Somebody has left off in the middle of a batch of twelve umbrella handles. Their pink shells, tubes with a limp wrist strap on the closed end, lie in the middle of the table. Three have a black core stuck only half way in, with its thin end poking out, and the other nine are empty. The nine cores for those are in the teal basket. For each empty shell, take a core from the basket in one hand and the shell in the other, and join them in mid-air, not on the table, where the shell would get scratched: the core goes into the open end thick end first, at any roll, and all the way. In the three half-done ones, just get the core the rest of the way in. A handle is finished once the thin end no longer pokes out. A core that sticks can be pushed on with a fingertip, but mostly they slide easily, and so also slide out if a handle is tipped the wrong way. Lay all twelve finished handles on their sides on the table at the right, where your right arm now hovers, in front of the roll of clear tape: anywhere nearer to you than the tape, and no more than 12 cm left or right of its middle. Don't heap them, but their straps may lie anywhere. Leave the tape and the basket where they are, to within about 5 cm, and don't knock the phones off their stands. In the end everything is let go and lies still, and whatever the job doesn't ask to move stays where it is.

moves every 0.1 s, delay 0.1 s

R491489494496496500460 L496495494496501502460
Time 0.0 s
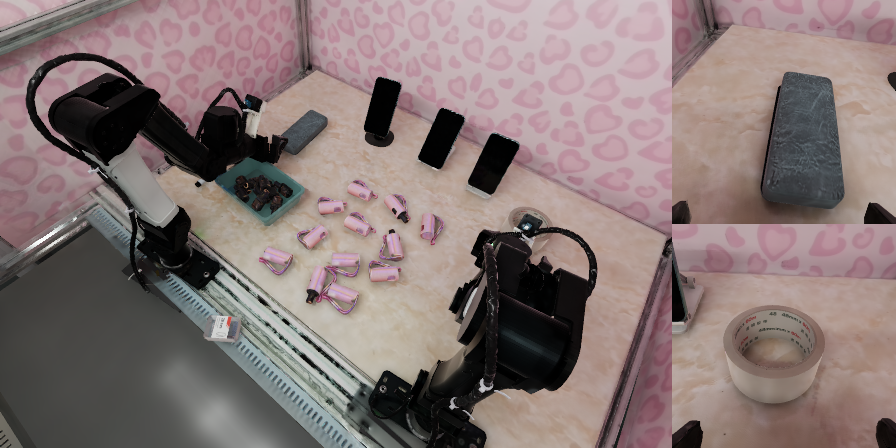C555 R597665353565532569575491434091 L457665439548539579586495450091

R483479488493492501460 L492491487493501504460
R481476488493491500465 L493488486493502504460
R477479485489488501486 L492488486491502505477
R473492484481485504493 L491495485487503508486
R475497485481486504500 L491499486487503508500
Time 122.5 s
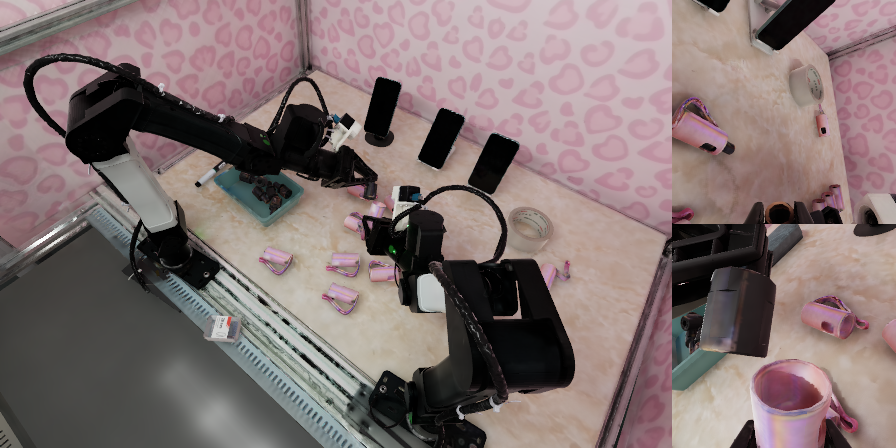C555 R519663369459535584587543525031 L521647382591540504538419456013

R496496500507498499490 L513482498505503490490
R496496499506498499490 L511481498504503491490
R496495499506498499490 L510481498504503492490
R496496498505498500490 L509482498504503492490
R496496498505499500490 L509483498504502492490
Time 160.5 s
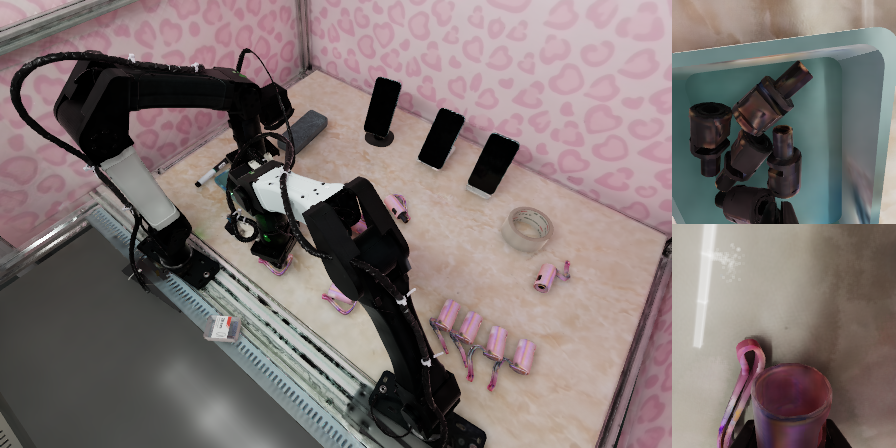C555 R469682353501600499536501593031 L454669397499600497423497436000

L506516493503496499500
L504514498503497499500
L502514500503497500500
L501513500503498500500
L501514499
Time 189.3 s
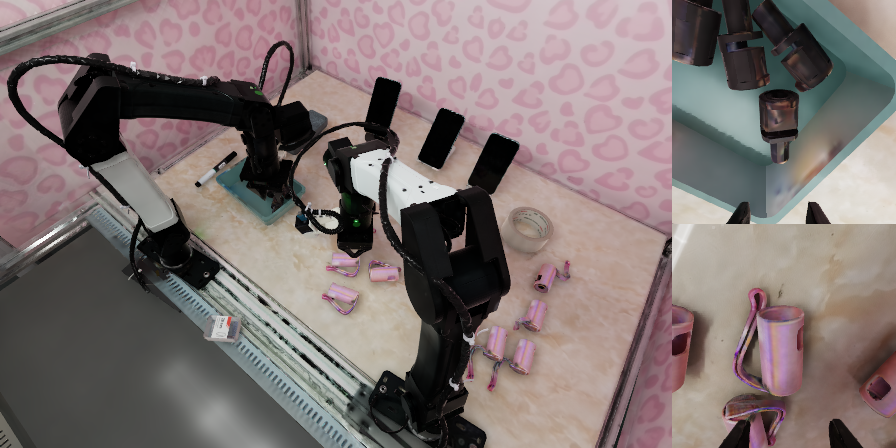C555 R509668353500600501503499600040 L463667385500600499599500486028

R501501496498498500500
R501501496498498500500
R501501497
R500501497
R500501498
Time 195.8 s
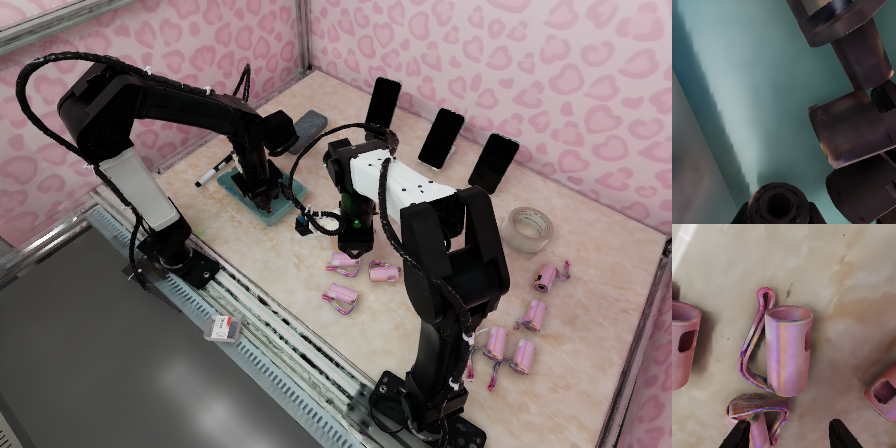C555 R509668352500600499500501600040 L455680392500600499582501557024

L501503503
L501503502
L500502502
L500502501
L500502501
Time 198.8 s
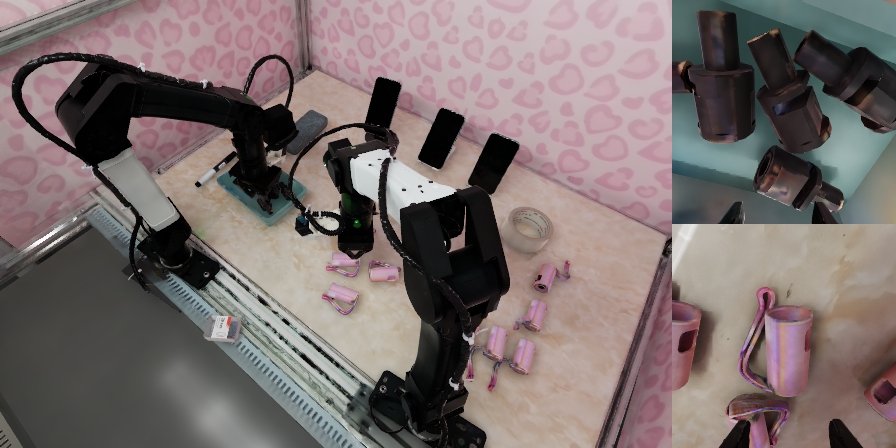C555 R509668352500600499500501600040 L454675392497600496587501452034

L504487504503532497500
L505487505502532497500
L505487505503532497500
L505486505503532497500
L504487505503532497500
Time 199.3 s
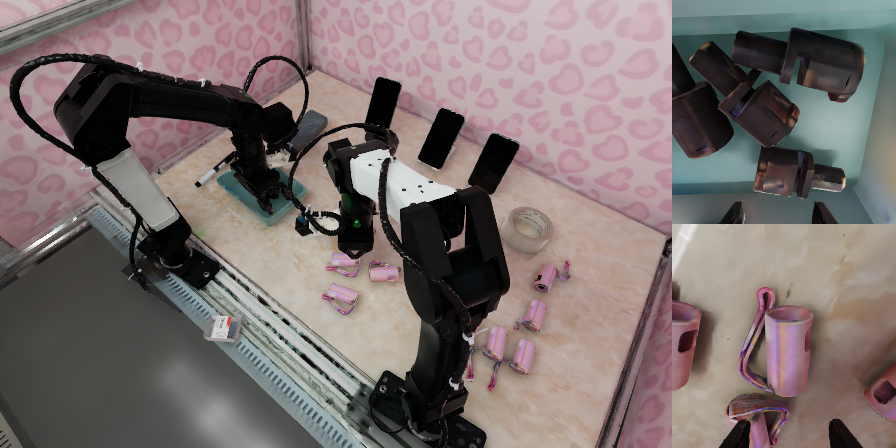C555 R509668352500600499500501600040 L454674392497600496568499427034

L505486505502532497500
L505486506503532496500
L505486506503532496500
L504487506502531497500
L504487505502531497500
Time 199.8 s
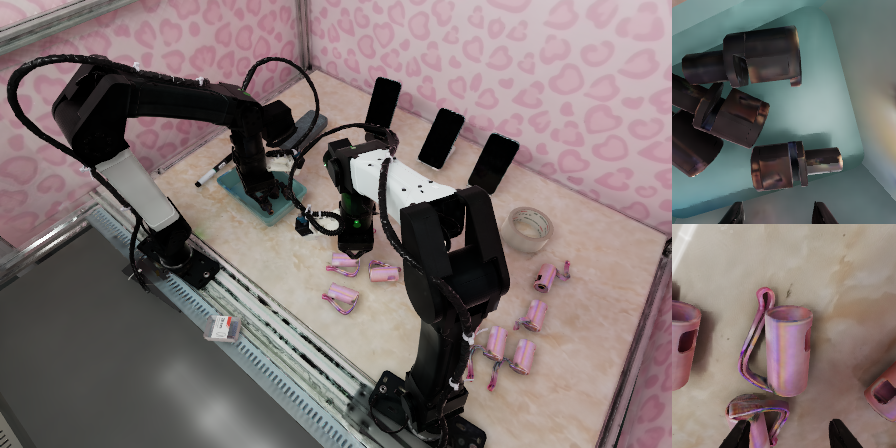C555 R509668352500600499500501600040 L454673392497600497539498408034

L505487505502532497500
L505488505502532497500
L505488505502532497500
L505487506502532496500
L504487506502532496500
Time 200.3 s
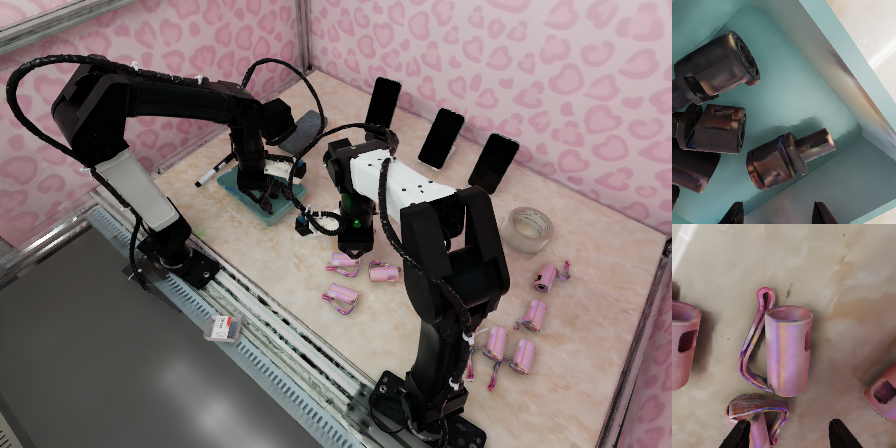C555 R509668352500600499500501600040 L453672392496600497506497400034

L504487505502532496500
L505487505502532496500
L505486505502532496500
L505486505502532496500
L504486505502532496500
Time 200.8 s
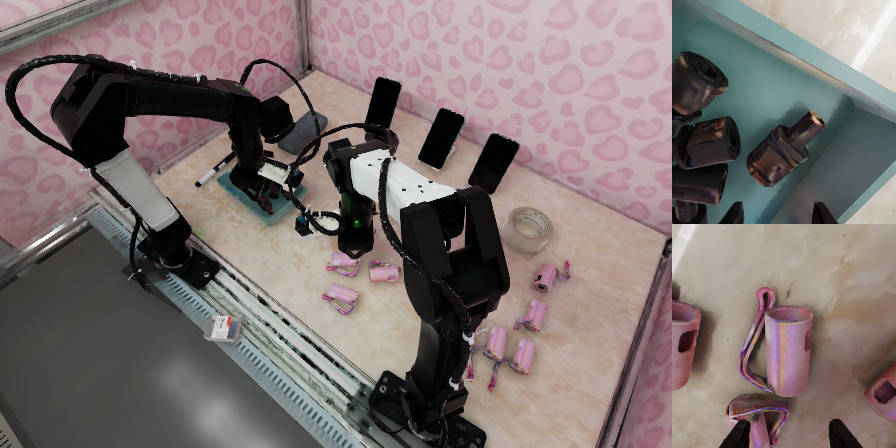C555 R509668352500600499500501600040 L453671393496600497471496404034

L504486505502532497500
L504486505502531497500
L504486505502531496500
L503487504502532496500
L503487504502532497500
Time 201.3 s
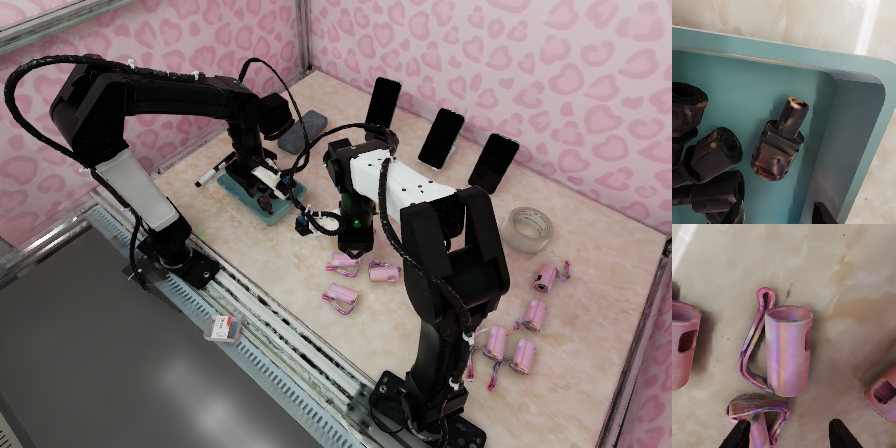C555 R509668352500600499500501600040 L453670394496600498438496422034

L503486504502532497500
L504487503502524497500
L504488503501516497500
L504488502501509497500
L504489502501506497500
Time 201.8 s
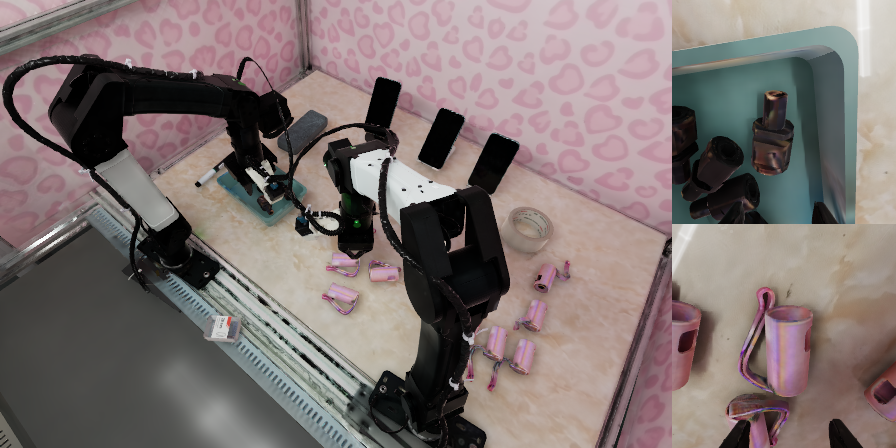C555 R509668352500600499500501600040 L452669395496600499421496438034

L504489502501504497500
L504490501501504497500
L504491501501503497500
L503494500
L502498499
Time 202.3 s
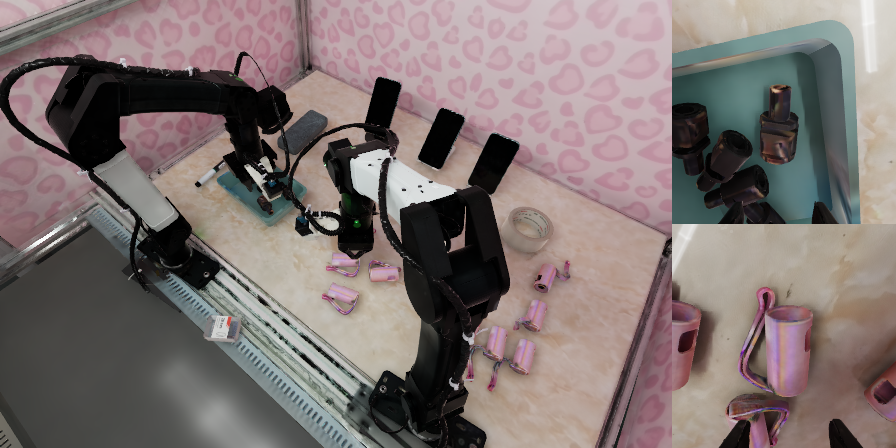C555 R509668352500600499500501600040 L453667395498600500419498442034

L501500499
hold
hold
R496509500 L509505488500500499491
R491519500500501500500 L517509477500501500491
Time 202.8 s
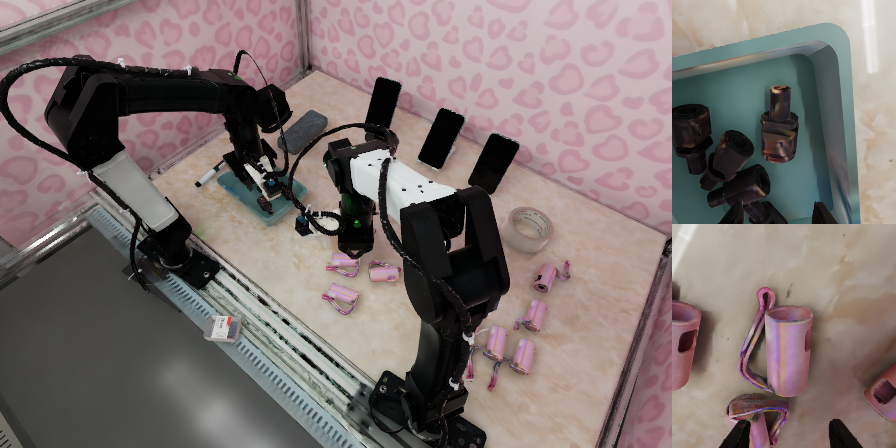C555 R509668352500600499500501600040 L453667395499600500418499442033

R491518501 L515509478500501500495
R492519502 L511518481
R494515504 L507524488
R496515503 L506527489501498500500
R496511503 L506521493
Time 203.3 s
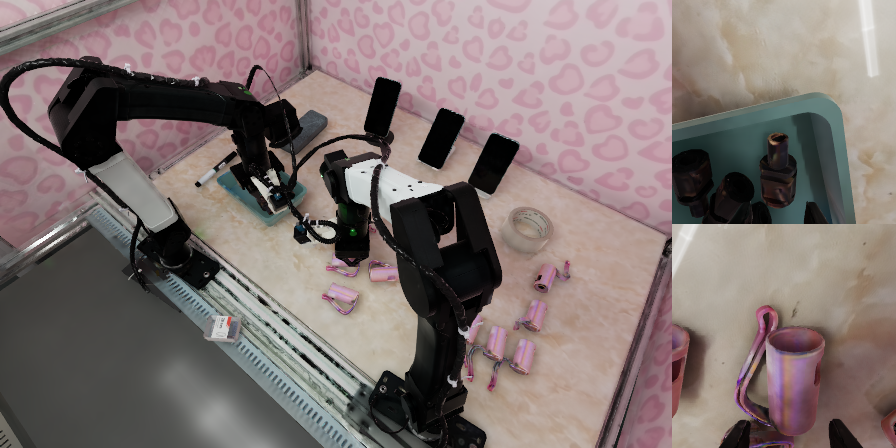C555 R507675352501600498500502600040 L458670388499600499416499445026

R496509503 L505521497
R496508503 L503520500
R496509502 L502522499
R496509501 L501520498
R497508501 L501518498
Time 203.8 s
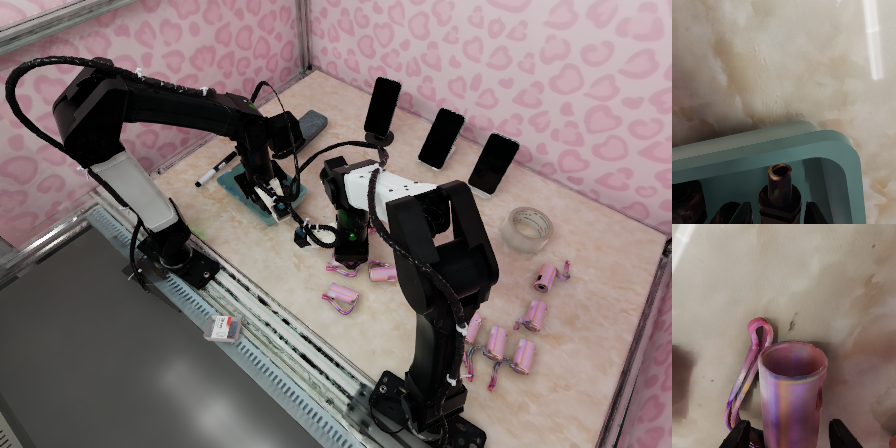C555 R507679352500600499501501600040 L459676387500600500416500445026

R497508501 L500518498
R497508501 L500518498
R497507501 L499517498
R497505501 L499514498
R497502501 L499511497
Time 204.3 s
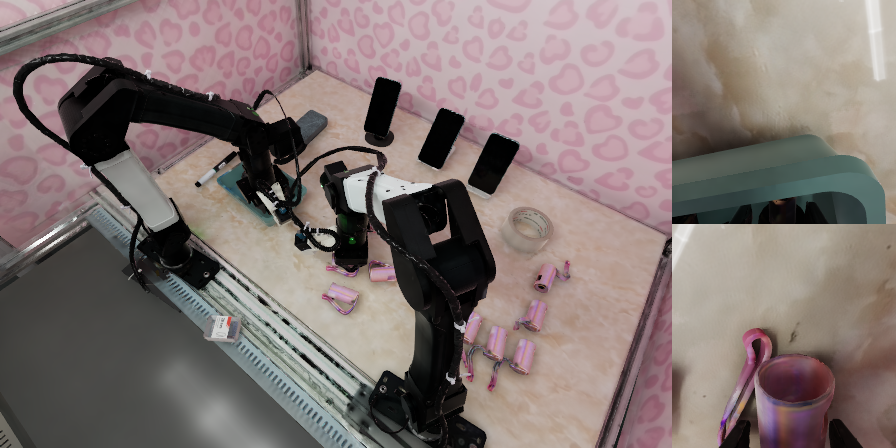C555 R507682352500600499501501600040 L460679387500600500416500445026

R497501501 L499510497
R497501500 L498509497
R497501500 L497509497
R498501500 L497509497
L497508497
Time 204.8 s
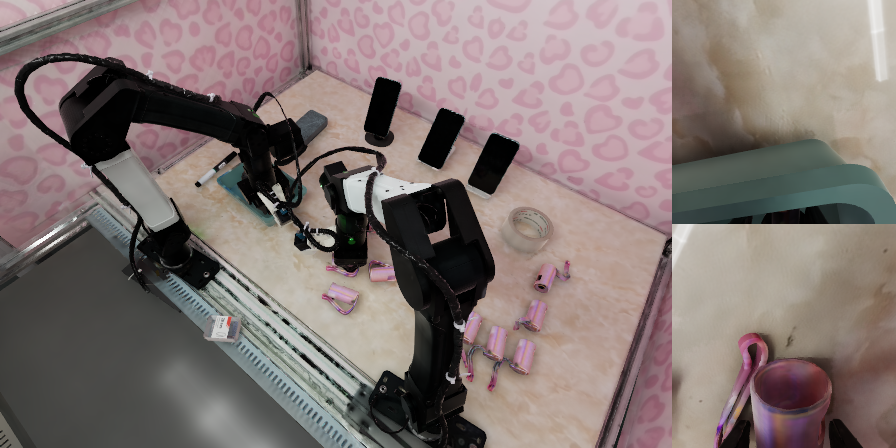C555 R507682352500600499501501600040 L460680387501600500417501445026

L499505499
hold
hold
hold
hold
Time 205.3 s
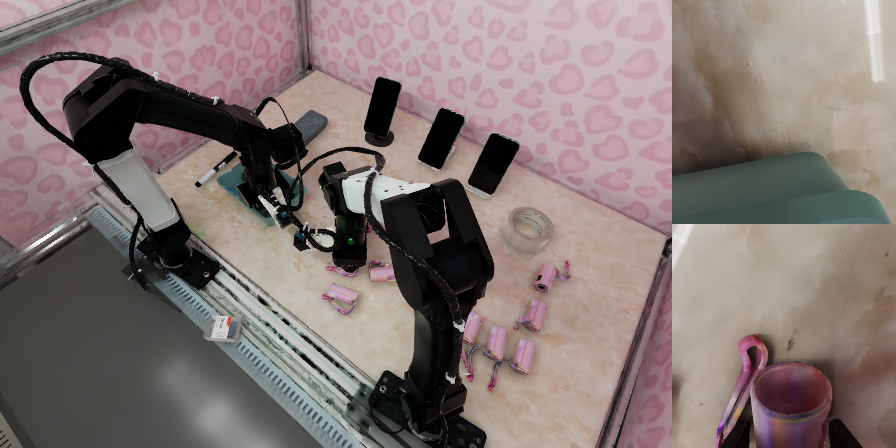C555 R506682352500600499501501600040 L460682387499600500417500444026

R499500500500501500461 L499500500500500501474
R499500500500501500461 L499500500500500500474
R500500500500500500470 L499500500500500500487
R500499500500500500470 L499499500500500500487
R500499500500500500470 L500499500500500500487
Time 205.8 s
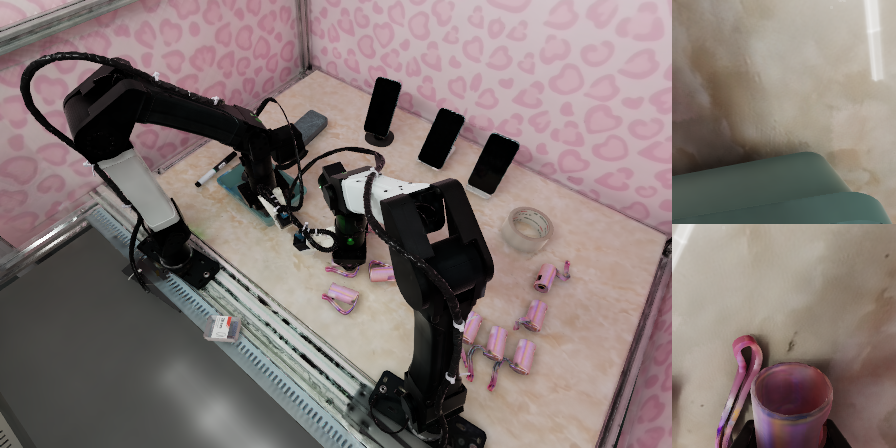C555 R506682352500600499502501600030 L459682387499600500417499444014

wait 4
R500488500
R500477500
R500469501501503501490
R499463502504505503490
R500466501507510505490
R500469501509513507490
R500474502510515509490
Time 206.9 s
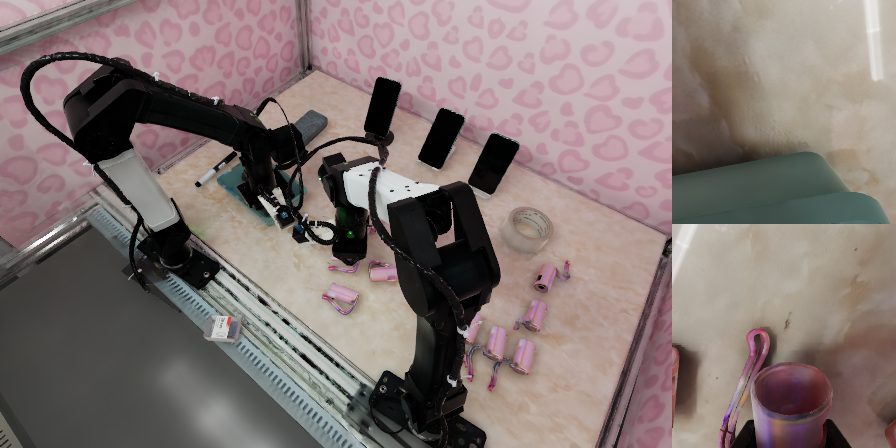C555 R506675352499600501507499600030 L459682387499600500417499444014

R501480501509516510490
R501484503509517510490
R501483506510517511490
R501483509511518512490
R501482509511518512490
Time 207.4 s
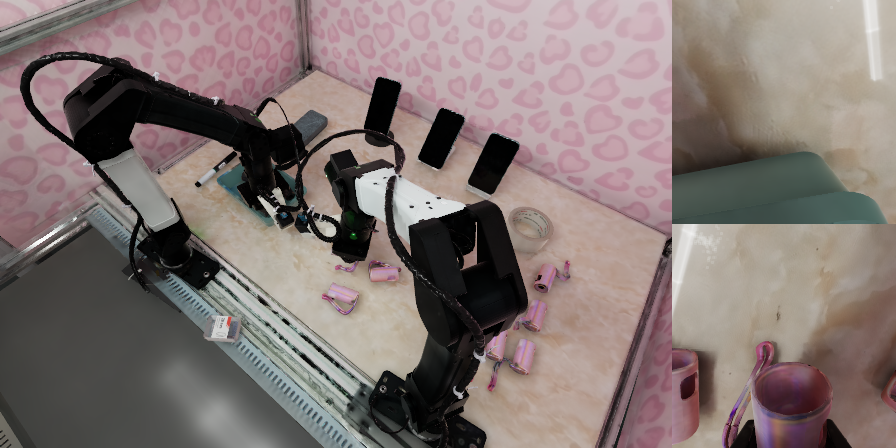C555 R507670351491599511526492596031 L459682386499600500417499444014

R501482510512518513490
R501482511512517513490
R501483511512516513490 L501484501
R501483512512516513490 L501469501
R500485512510512511490 L501466501
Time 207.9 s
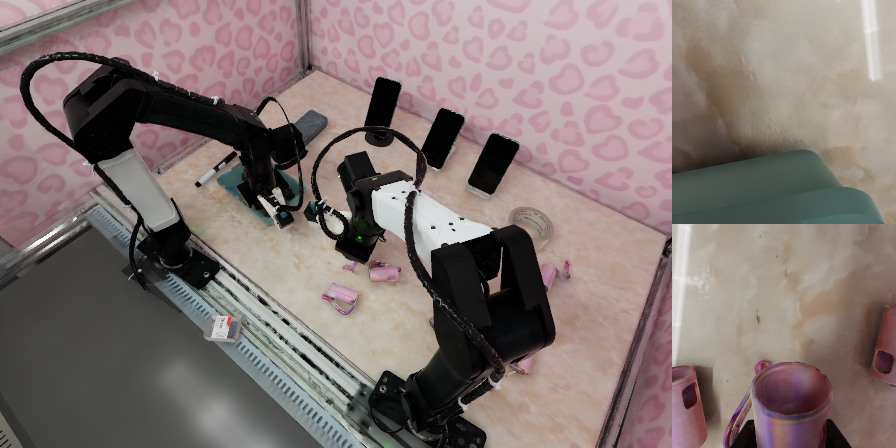C555 R508667351484596521544488589031 L459680387498600500417498444013

R501484513511513512490 L501463499501494496490
R502484514511514512490 L499465496500488495490
R504484512512515514490 L503467495500482492490
R504482514513515515490 L510468497500478489490
R504482515514515515490 L516473496499476487490
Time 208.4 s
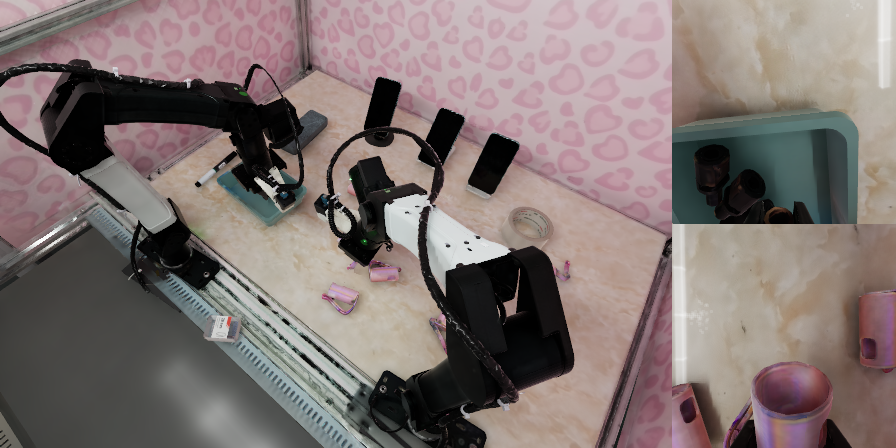C555 R509666352478593530559488580031 L461666388506600505424507436013

R503482516514515515490 L521477495498475486490
R503483517514515516490 L525481496497475485490
R504483518514515516490 L528482497497475483490
R505482518514515517490 L531484499497475481490
R504481519515514517490 L534484501497475480490
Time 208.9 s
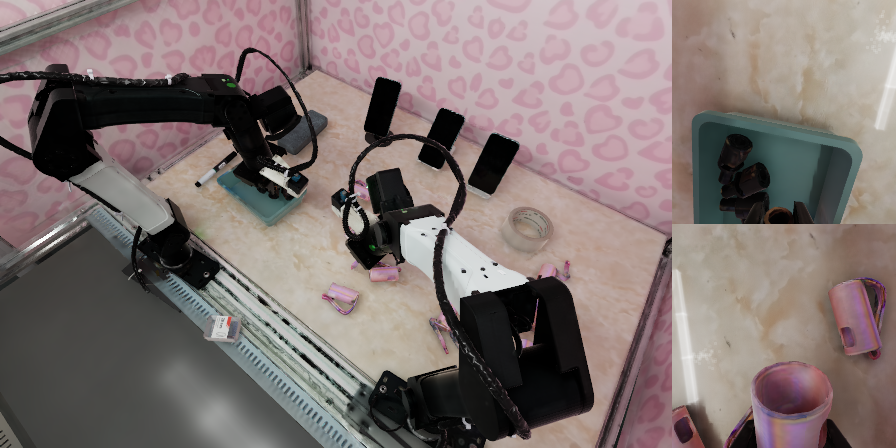C555 R512665353471586542574492567031 L466659386517598507447515417013

R504481519515513517490 L535484501496475479490
R504481519516513517490 L535485502495476478490
R505480520516513517490 L535485502494476478490
R505480520516513518490 L535486501493477478490
R505478521517512518490 L534488500492477478490
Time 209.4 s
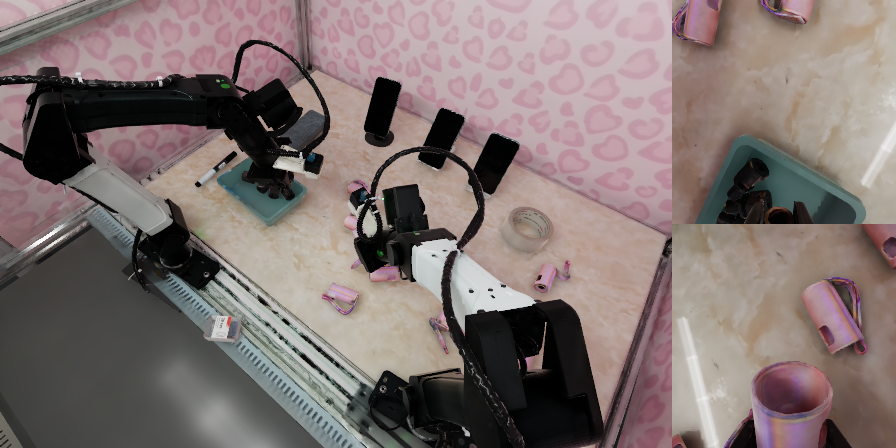C555 R514666354466578553585501553031 L475654386534594510477519405013

R505477521517512518490 L533489500491478478490
R505476521517511518490 L533488501490479477490
R505475522518511518490 L534486501490479476490
R506475523518510519490 L535485501489480476490
R506474523518510519490 L536483500488481476490
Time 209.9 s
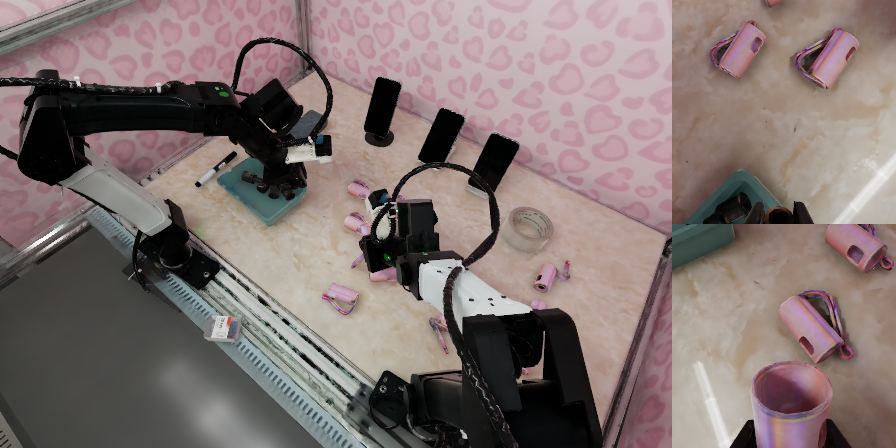C555 R517667357462566564591514540031 L483652385548587512506510401013

R505474524519510519490 L536482501488481476490
R503477525518509518490 L535481501487482475490
R501479525518508518490 L535482501486483475490
R500477526518508518490 L535481502485484475490
R498475526519508519490 L536478501485485475490
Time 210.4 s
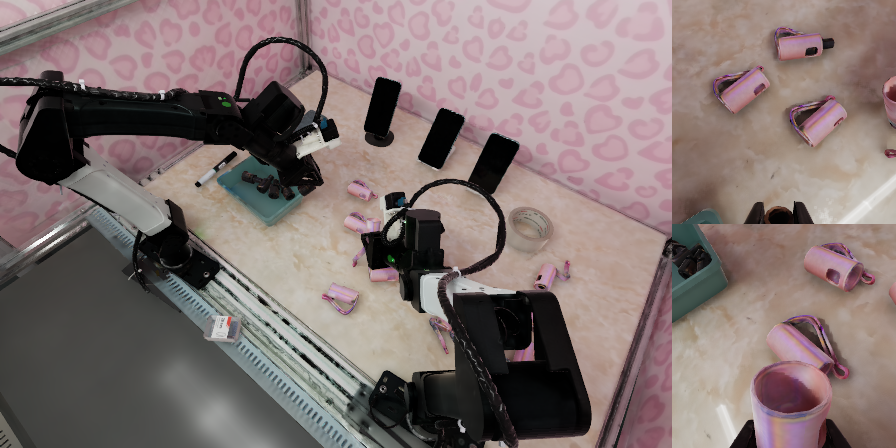C555 R518668361458553574591530530031 L492650384563577512529491405013

R497474527520508519490 L537478501484486475490
R498472522519506514490 L537480500483487475490
R500469518517504509490 L537482500482487476490
R501465514516503505490 L537482500481488476490
R502469511514502503490 L538479500481489476490
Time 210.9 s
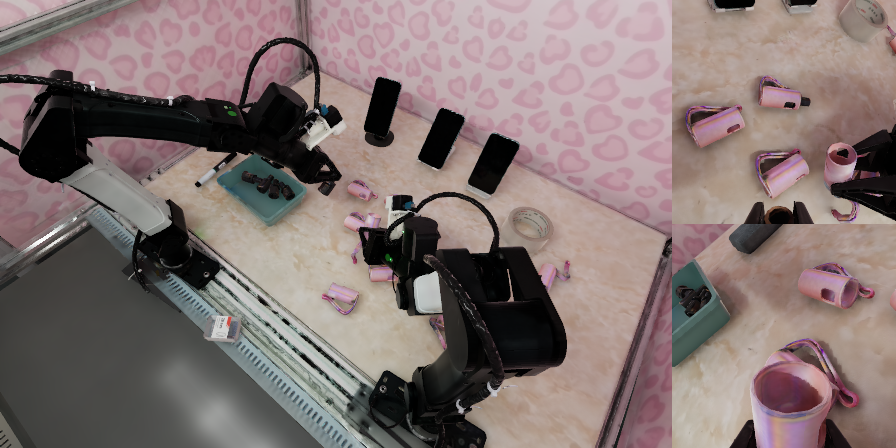C555 R517669366457540581587542525031 L502646384576564510542464417013

R502475508511501502490 L538478500481490476490
R502478507510501501490 L539478500480492476490
R502481506509501500490 L540480498480493476490
R502484504507501500490 L539482498481494477490
R502488503505501500490 L532483497486496481490
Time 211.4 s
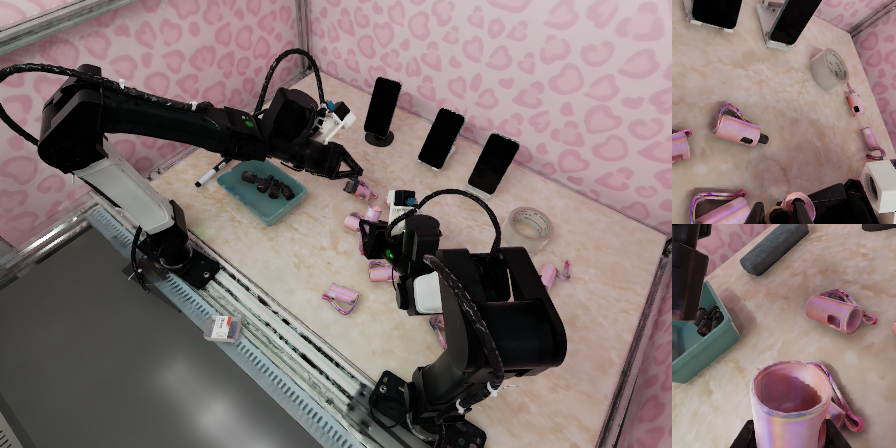C555 R517665368457533584586542528031 L513643384586550507542436435013

R502493502503501500490 L526486498490497483490
L522489498493498485490
R501502500 L520493498495499487490
R501504499 L517496498496500489490
R501504499 L515495498497500490490
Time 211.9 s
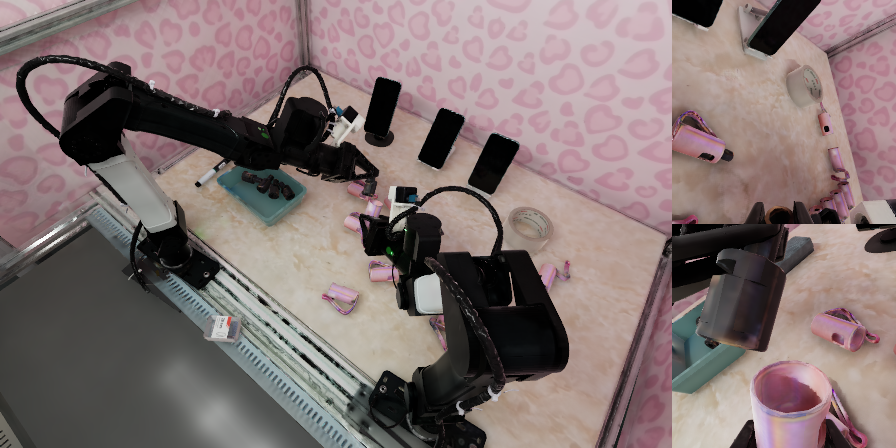C555 R517662369457529585586541530031 L521643383591541505538424447013

R501503499 L514494498498500490490
R500502500 L513495497498500490490
R500502500 L513497498498500490490
R500502500 L510496499499500492490
L508494500500500492490
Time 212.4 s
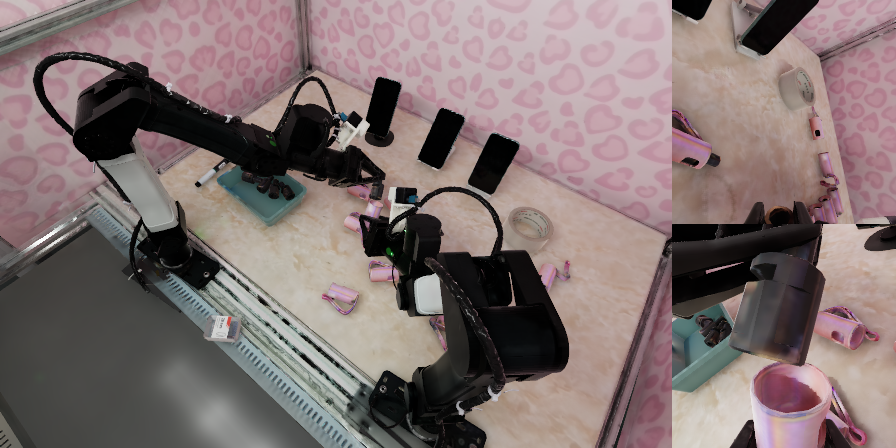C555 R517662369457529585586541529031 L524645382593538504535420452013

L506491500501500493490
L505491500502501493490
L505493499502501494490
L504494500502501494490
L504494500502501495490
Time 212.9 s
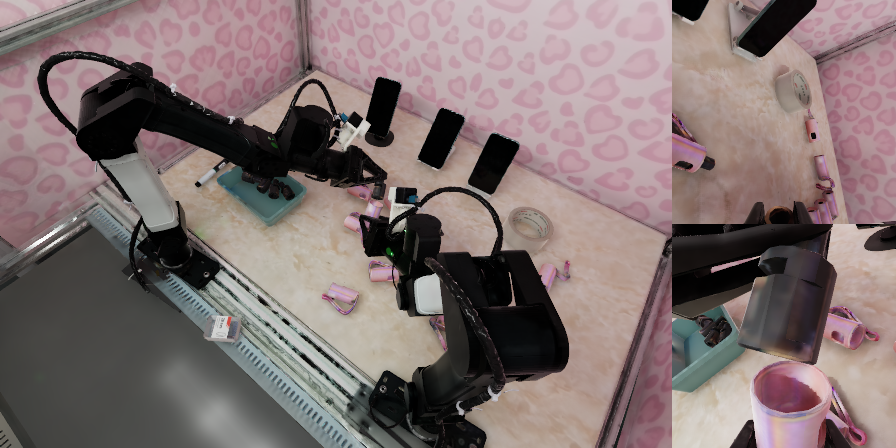C555 R517662369457529585586541529031 L525645382593535504533418453013

L503495499502501496490
L503494500502500497490
L502495500
L501498500
hold
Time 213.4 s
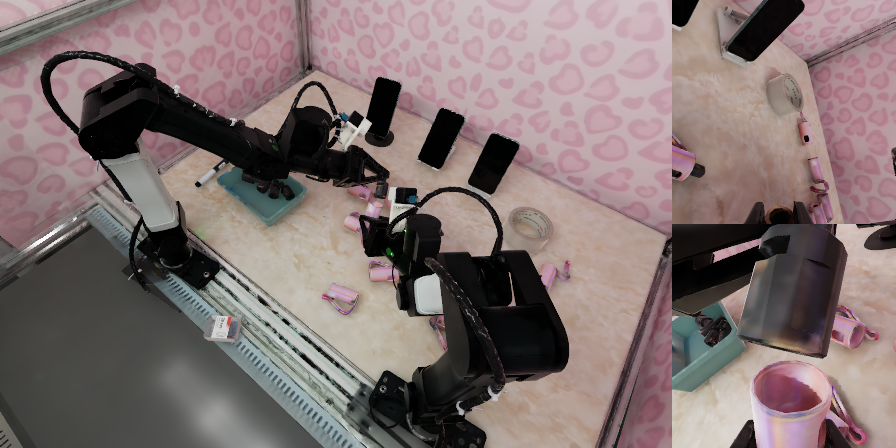C555 R517662369457530585586541529031 L526643382595531504529418452013

hold
hold
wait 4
L497506498500498499490
L495512496501496498490
L494515495501496498490
